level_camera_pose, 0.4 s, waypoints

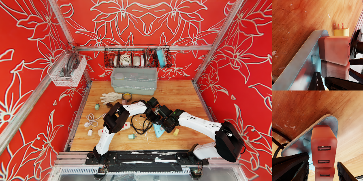R 198 816 323, -11 99 13, 70 17 -70, 50. L 170 829 355, 59 75 -31, 49 -64 -60, 0. Camera 883, -1 77 64, 100 1 0
R549704331489599513570517430050 L542707339559575469549436440000

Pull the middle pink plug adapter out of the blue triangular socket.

R549704331490599514569517430013 L539714338553579468554440441000
